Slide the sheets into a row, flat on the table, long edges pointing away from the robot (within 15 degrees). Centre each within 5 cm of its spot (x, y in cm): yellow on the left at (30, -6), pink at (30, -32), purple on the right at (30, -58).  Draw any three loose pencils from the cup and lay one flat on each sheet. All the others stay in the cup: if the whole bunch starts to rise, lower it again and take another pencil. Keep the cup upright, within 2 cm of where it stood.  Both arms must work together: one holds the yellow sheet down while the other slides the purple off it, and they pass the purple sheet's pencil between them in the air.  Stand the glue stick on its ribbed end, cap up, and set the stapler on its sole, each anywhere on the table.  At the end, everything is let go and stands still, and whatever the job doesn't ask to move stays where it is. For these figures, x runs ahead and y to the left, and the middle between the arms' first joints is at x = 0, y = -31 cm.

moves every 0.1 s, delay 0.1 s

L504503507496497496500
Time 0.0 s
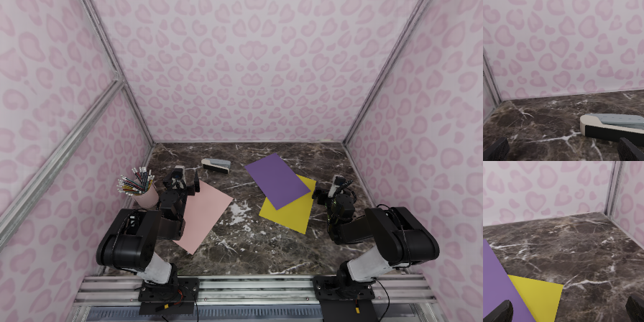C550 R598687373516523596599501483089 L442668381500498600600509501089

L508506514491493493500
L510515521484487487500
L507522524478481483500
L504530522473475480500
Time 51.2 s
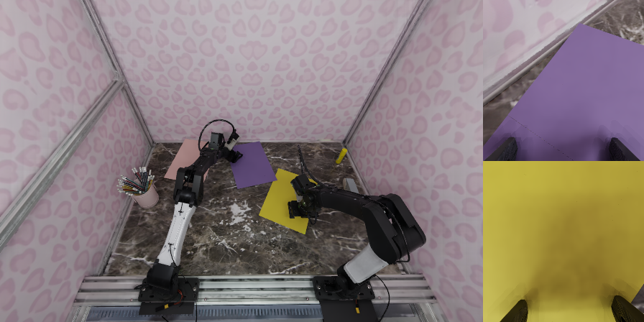C550 R567709349500598518600499504065 L496710447561556556569499427076

R491475528515492504500 L492484501499500499500
R490479531517491504500 L495470503501500499500
R491484530515492504500 L498464503502501498500
R492484533518491504506 L502462503504502498500
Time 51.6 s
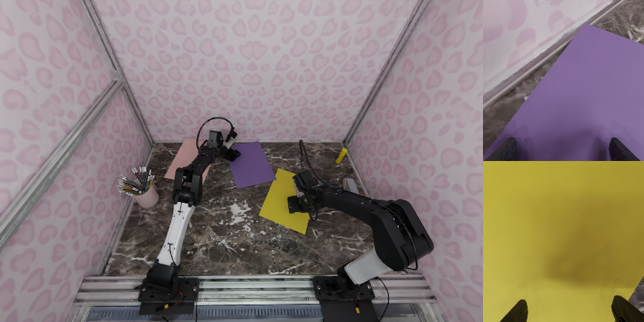C550 R565703354496596529599501510065 L494708448558558557571498429076

R492484535520490504506 L503465502504502498500
R490484539523488504513 L502474500503502498500
R488483542524488504510 L503477500503502498500
R489484535520490504505 L503478500503502498500
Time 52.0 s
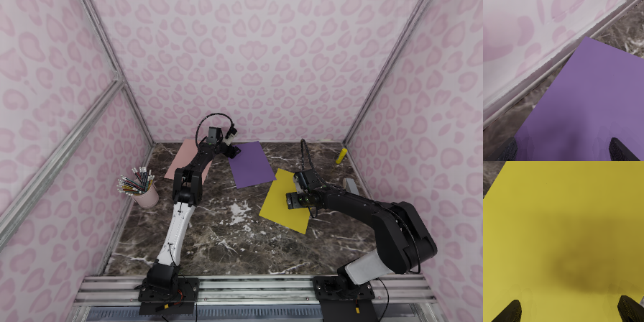C550 R564701363491589545598501519080 L493704449558557558571499430076

R489486534519491504509 L503477501504502497500
R489489531517491504509 L503477501504502497500
R489491530516491504505 L503477501504503497500
R490494524513493503500 L503478501504503497500
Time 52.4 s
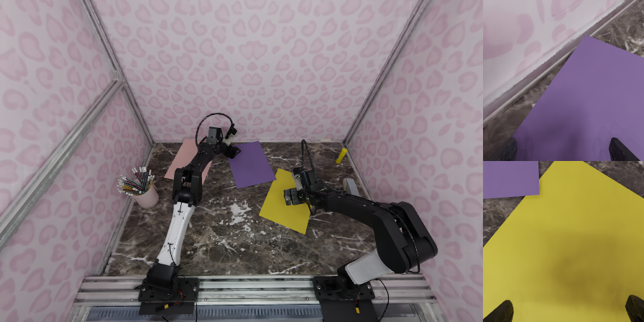C550 R563699369487582555597500524088 L493704448558558557571499430076

R492500520509494503500 L503478501504502497500
R494504515506495502500 L502480501504502498500
R496506514505496502500 L501484501503501499500
R496507512504496501500 L501493501
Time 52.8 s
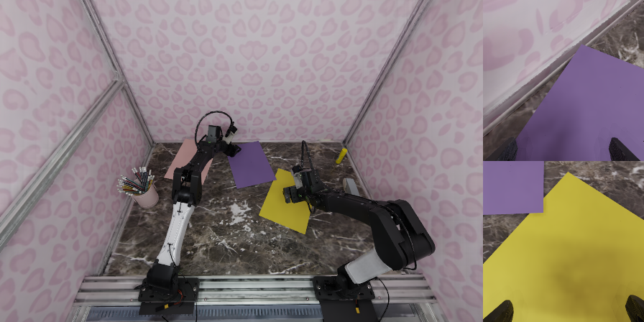C550 R563699373484578560596499527088 L494699449560555558570499429076

R496508512504496501500 L500503500
R496508512504496501500 L500508500
R496505510503496502500 L500508500
R495503509503497502500 L499508500
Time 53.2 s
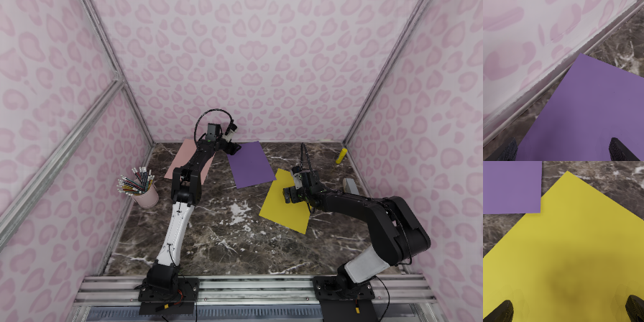C550 R563702374484578560596498528088 L494696449561554559570500428076

R495500509503497502500 L499508500
R494500508503497502500 L500508500
R495501507503497502500 L500508500
R495501507503497502500 L500507500
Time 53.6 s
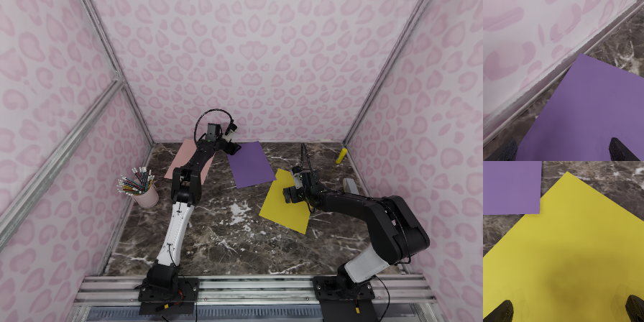C550 R563702375483577561596499529088 L494696449561554559570500428076

R496501506502498501500 L500507500
R497500504 L500508500
R498499502 L500509499
R499498502 L499510499
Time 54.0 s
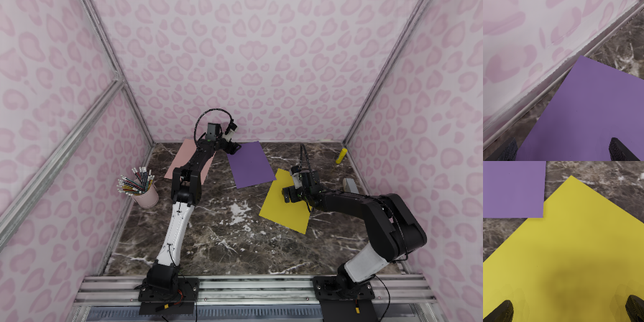C550 R562703376481576562595499530088 L494695449561553559570500428076

R499499501 L499510499
L499508499
L500505499
hold
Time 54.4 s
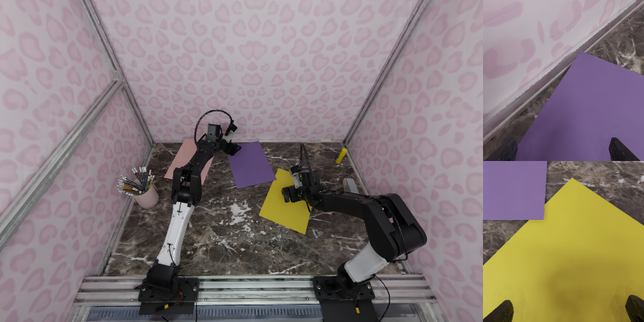C550 R562702376481576562595499531088 L494698449561554558570500428076

hold
hold
R498497508492500498479 L506499486494494502500
R496495515483500495479 L513498472488489505500
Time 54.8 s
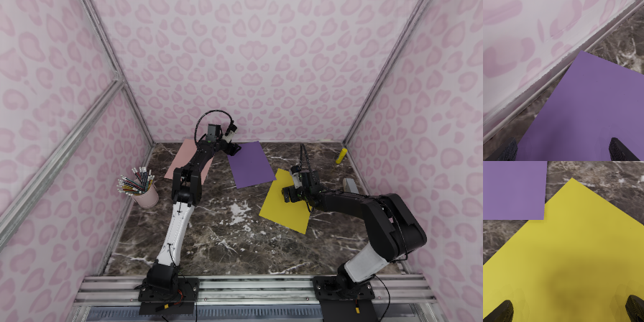C550 R562702376481576562595499531084 L494699449560555558570499429076

R494495518476500493486 L521488461490480505510
R497502510471500491500 L532459462500474504510
R503516493471500491500 L538447459509473502509
R506525482473500492500 L537448459515473499500
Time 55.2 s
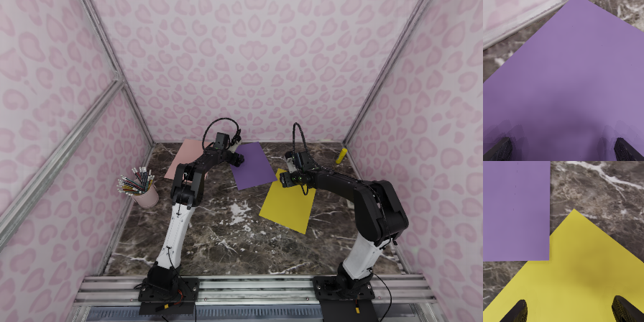C550 R558696389484584552595499531066 L499708433544571555581495442085

R509523476479500494500 L525472464513476498500
R508514480486500496500 L515493469510479498500
R506506486492501498500 L505493489509484497500
R504502491495501499500 L498485501509488497500
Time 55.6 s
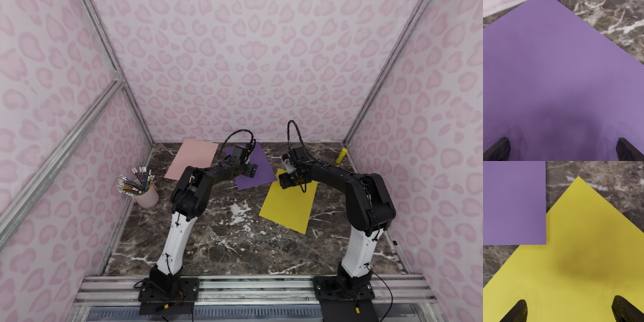C550 R559702386489592536595499531066 L510708416532570564589500455087

R503500494496501499500 L498471510510492496500
R503500494496501499500 L500469510509495496500
R502500496 L501473506507497497500
R502501497 L502475504506498497500
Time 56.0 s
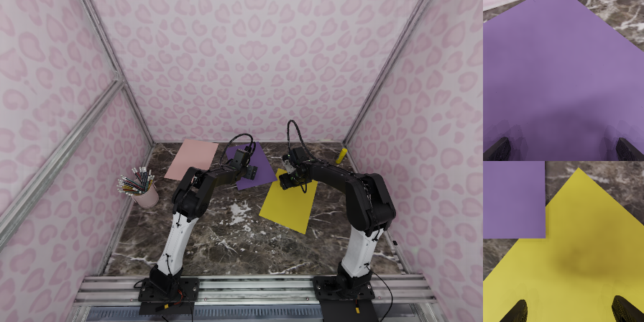C550 R559701384489593534595499532066 L509708417528567569592501461087

R501502498 L502477503505499497500
R501501499 L502482502504499498500
L502491501
hold
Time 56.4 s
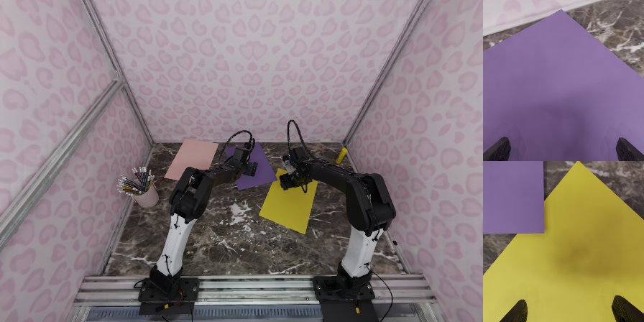C550 R560702384490594532595499531066 L509701418528562573593501463087

L500507498
L500507497
L500506498
L501505498
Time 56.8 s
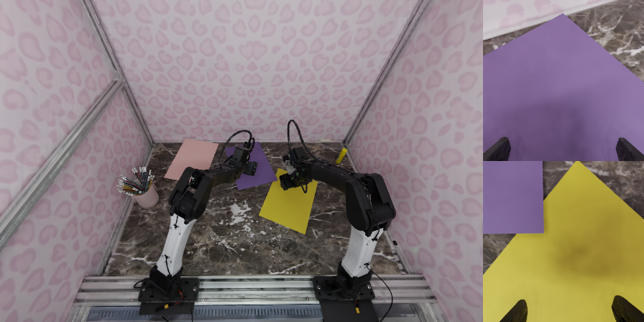C550 R560702384490594532595499531066 L508701419528562573593501464087

L501504499
L501504499
L501504499
L501504499
L501504499
L500503499
L500503500
L500503500
R499511501 L500513500
R499523502501500500500 L500523499
R500532500 L498536496497501501500
R501538496 L497546493495501502500
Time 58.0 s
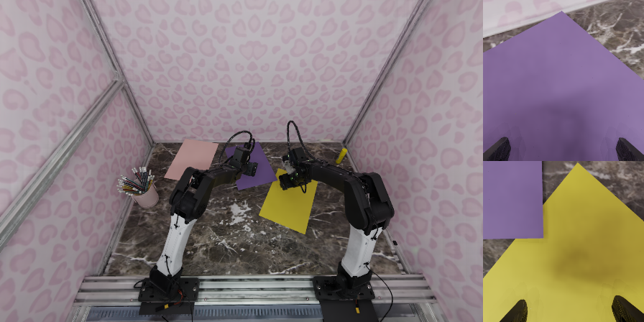C550 R560704385490594533595499531066 L509703418528563573593501463087

R501528496 L497550487492503504500
R500515500 L498547484490505505500
R500511500 L494542480489511505500
R501512497 L489546476486515506500
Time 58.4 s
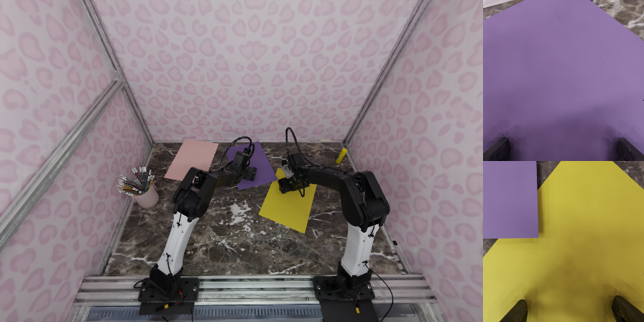C550 R560710385490594534595499531066 L508710417527565571593501463087

R501513495 L482550482485520505500
R502513494 L475554487483523505500
R502514493 L466553498485520505500
R502515492497499499500 L459552507486515505500
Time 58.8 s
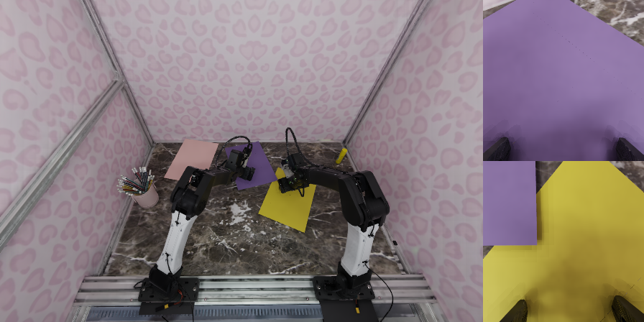C550 R559710385489593535595499531066 L508711419541564565585499448087

R503515491497499499500 L461552501486509505500
R504514488495499498500 L468546496487504505500
R505513485494499498500 L476540491489502505500
R503498492497500499500 L480530493492500504500
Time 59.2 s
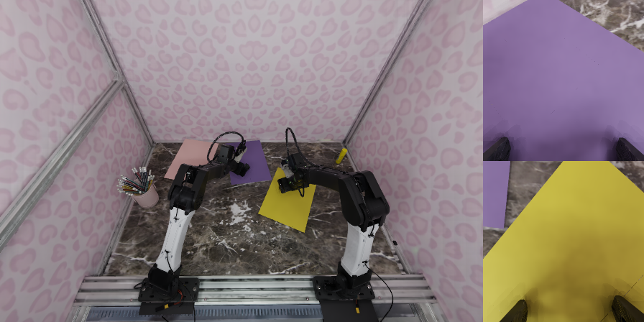C550 R559711385489593535595499531066 L503711425549562561579499438087

R502482499500501500500 L482520497495499503500
R502475502506503501500 L484510499496498502500
R503470505512505502500 L485500500497498502500
R504470502516507503505 L485485502498498502500
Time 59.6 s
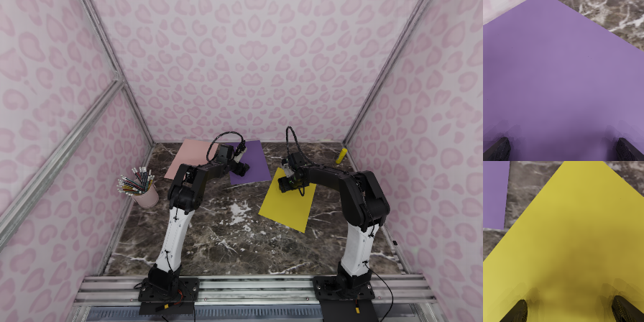C550 R559709386489593536595500530065 L503711425549562561578499438087

R505474500517508503505 L486473503499498501500
R505479500516508502500 L486464504
R504484503513506501500 L488464506
R504483501515506502512 L492460508504499499500
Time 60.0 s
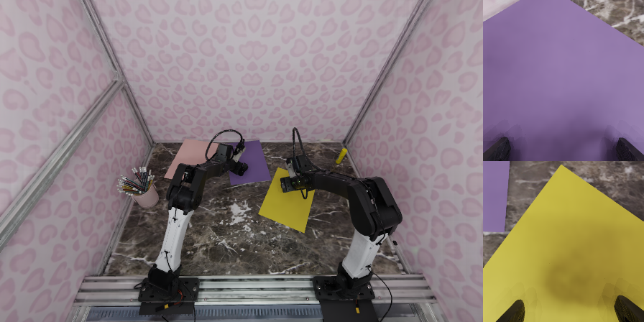C550 R561705384490588546597499523070 L501709424547566559579498439087

R504480499519508503512 L495459509506499499500
R505482493518507503513 L495465508505499499500
R503483495516506503507 L495469508505499499500
R502484499513504502500 L495472507505500499500
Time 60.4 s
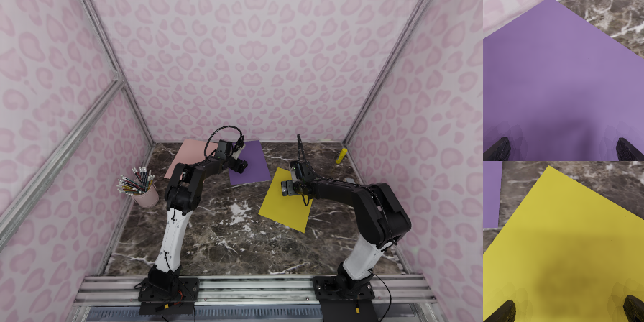C550 R563705381491583555599499517086 L501705425547565559579498439087

R502487499511504501500 L495474507505500499500
R501488497509503501500 L495473507505500499500
R501489496508502501500 L496473507505500499500
R501489496507502500500 L496475507505500499500
